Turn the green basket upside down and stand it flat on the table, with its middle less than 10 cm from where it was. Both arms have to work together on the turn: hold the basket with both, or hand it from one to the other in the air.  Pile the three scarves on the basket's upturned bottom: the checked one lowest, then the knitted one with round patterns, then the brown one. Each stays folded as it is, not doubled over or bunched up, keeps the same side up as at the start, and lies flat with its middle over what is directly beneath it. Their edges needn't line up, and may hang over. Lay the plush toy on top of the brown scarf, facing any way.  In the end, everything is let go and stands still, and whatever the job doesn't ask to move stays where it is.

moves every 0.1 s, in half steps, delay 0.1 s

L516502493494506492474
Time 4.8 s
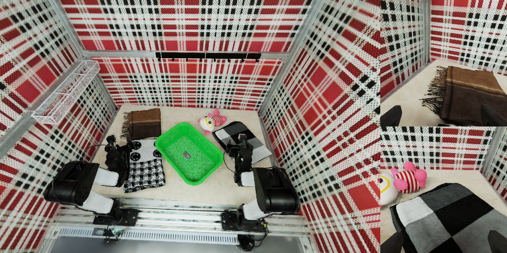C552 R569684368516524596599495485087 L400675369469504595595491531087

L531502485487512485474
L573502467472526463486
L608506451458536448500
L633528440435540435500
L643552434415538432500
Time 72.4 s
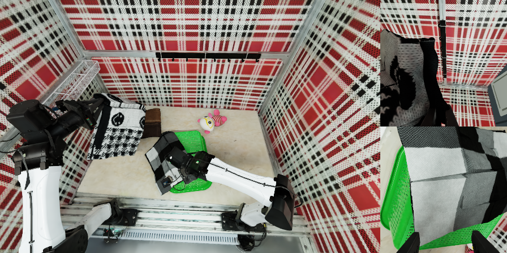C552 R491671319478591535450459576052 L421591352544511589503401511009

hold
hold
hold
hold
hold
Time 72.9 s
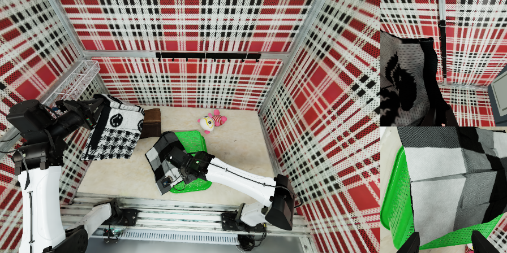C552 R491671319478591535450459576052 L421591352544511589503401511009

hold
hold
hold
hold
hold
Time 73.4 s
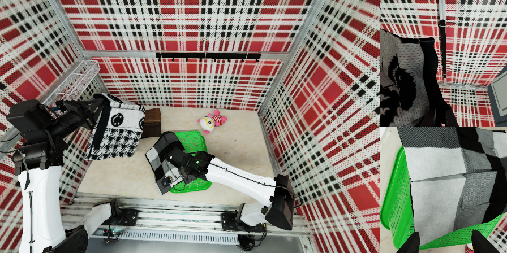C552 R491671319478591535450459576052 L421591352544511589503401511009

hold
hold
hold
hold
hold
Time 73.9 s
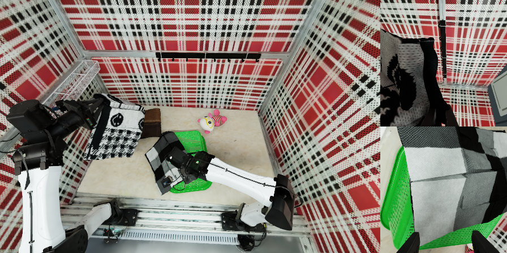C552 R491671319478591535450459576052 L421591352544511589503401511009

hold
hold
hold
hold
hold
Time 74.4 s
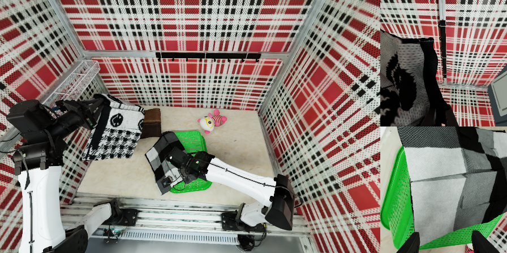C552 R491671319478591535450459576052 L421591352544511589503401511009

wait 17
R492506492500502500500
R483510485500504500500
R469528471500508498500
R460544466500512498500
R467558475502512500500
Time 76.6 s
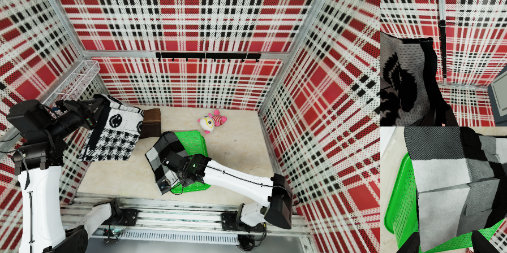C552 R487674314479592534450460577052 L421591352544511589503401511009

R479564489502512502500
R496564502502512502500
R498560506502508502500
R496546506502506502500
R496534506
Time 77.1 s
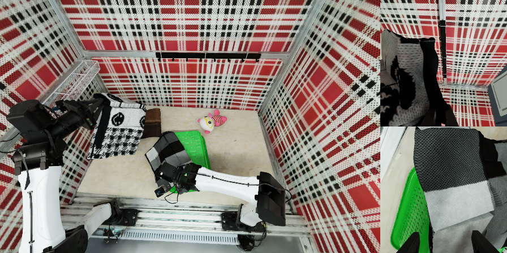C552 R485684312481592535453460579052 L421591352544511589503401511009

R498524506502502502486
R502520504502502500486
R506518502502502498474
R508518502502502496482
R510518500500502496469
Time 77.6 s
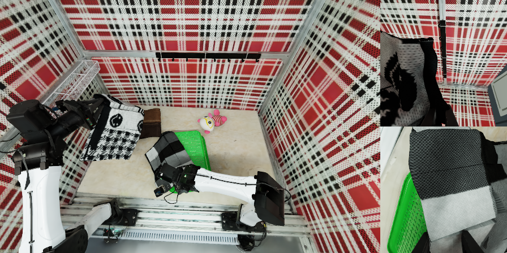C552 R483685313479591536455458579022 L421591352544511589503401511009

R510518502500502496477
R508516502500502496491
R508512502500502496491
R508510500500502496491
R508508500
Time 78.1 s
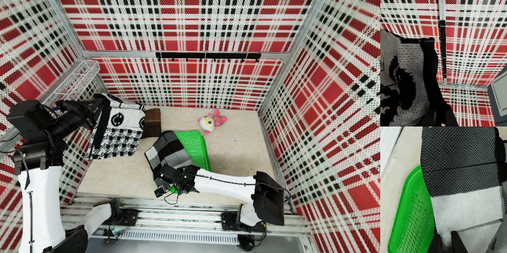C552 R483686313479591536455458579009 L421591352544511589503401511009

R508506500
R508506500
R508506500
R508504500
R506504500
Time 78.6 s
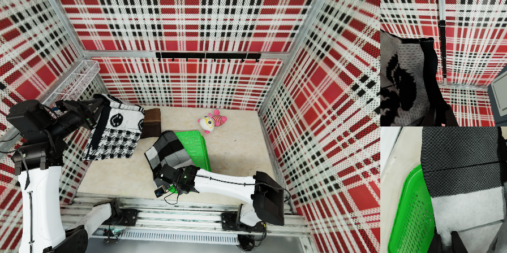C552 R484687313479591536455458579009 L421591352544511589503401511009

R506504500
R506504500
R506504500
R506502500
R504502500
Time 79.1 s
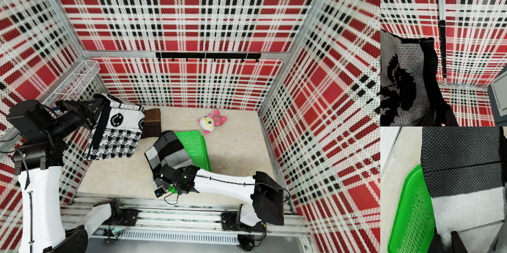C552 R484687313479591537455458579009 L421591352544511589503401511009

hold
hold
hold
hold
hold
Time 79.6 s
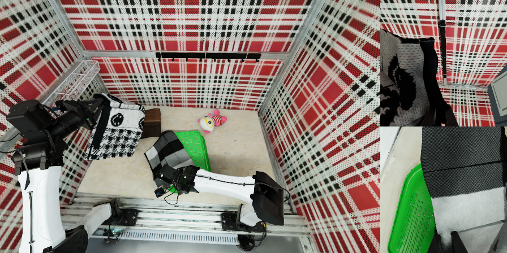C552 R484687313480591537455458579009 L421591352544511589503401511009

hold
hold
hold
hold
hold
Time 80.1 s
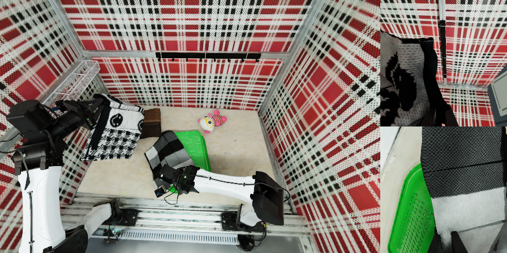C552 R484687313480591537455458579009 L421591352544511589503401511009

hold
hold
hold
hold
hold
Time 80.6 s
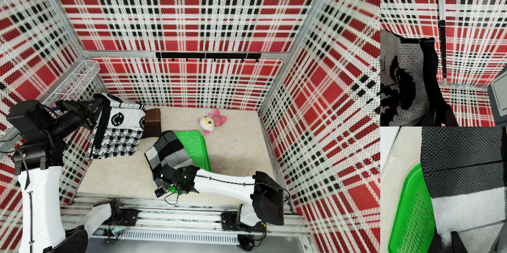C552 R484687313480591537455458579009 L421591352544511589503401511009

hold
hold
hold
hold
hold
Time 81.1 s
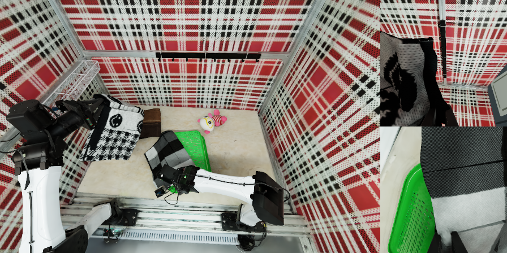C552 R484687313480591537455458579009 L421591352544511589503401511009

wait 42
R500494500
R498488502502500502492
R496472508506500504492
R495456512508502506492
R493432522514504509492
R489410532521506513492
R484382551529510519492
R481360563537514524492
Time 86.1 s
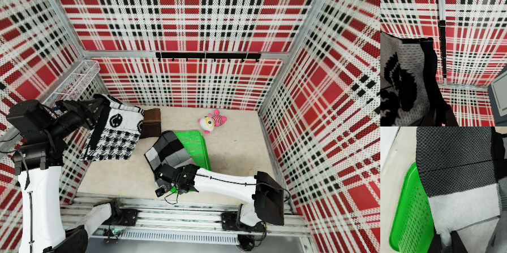C552 R485682314482590539454457578009 L421591352544511589503401511009

R481340579545518528492
R486332591551520530492
R492328600555522530492
R499322606559526531492
R505316612563528531492
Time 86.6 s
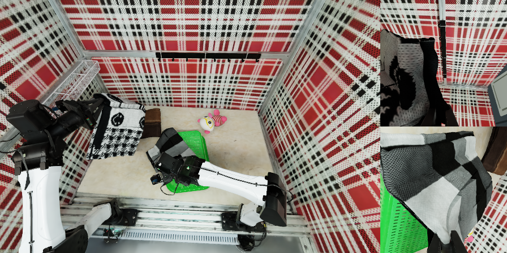C552 R482662326478579558464438570009 L421591352544511589503401511009

R507308616568530533492
R511302616570530533492
R513298614572530533492
R515294609574528533492
R517292605574528533492
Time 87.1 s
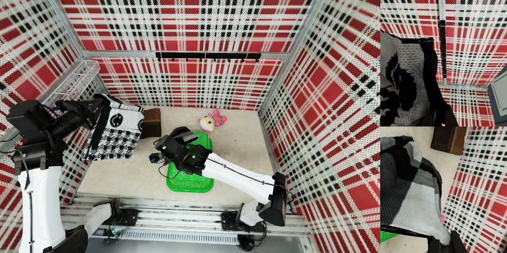C552 R483640344480556580477417551009 L421591352544511589503401511009

R517296605572526533492
R517298603572524533492
R519306605570520533492
R521310605568518533492
R521318603564516533492
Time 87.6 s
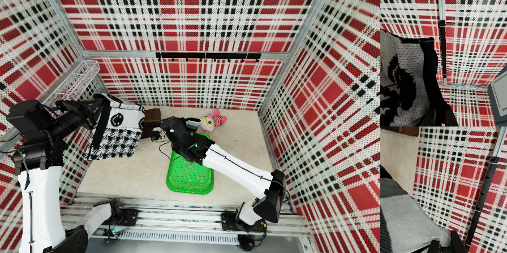C552 R485624364486531594483406528009 L421591352544511589503401511009

R520322601562512533492
R518336589558508533492
R514344579554504534492
R509354564548500534492
R506360552543498532492
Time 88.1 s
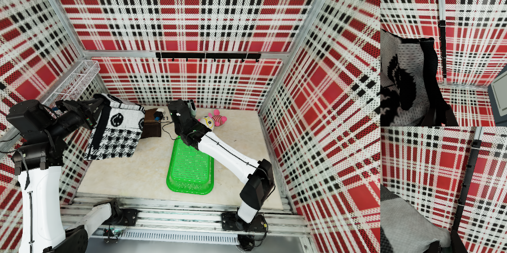C552 R488617384492516598485402515009 L421591352544511589503401511009

R508364536541498532492
R507368524539498532492
R506370510537498532492
R508372500537498530492
R510372494535498530492
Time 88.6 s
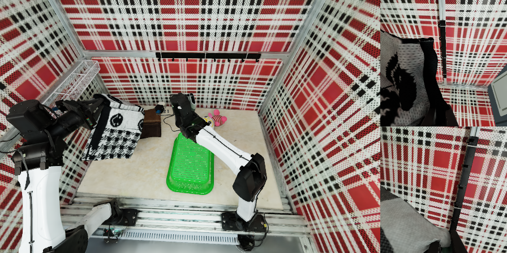C552 R488616391491513599485402512009 L421591352544511589503401511009

R512372493535500530492
R512374491535500530492
R512374491535500530492
R512382493533500531492
R512400491529500527492
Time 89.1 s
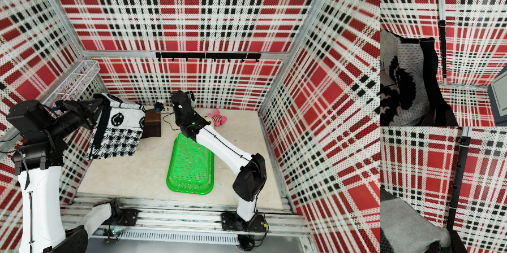C552 R488609391490507599490401506009 L421591352544511589503401511009

R510426492523500521492
R508448492517500515492
R506460492513500511492
R506468492508500508492
R506476492506500506492
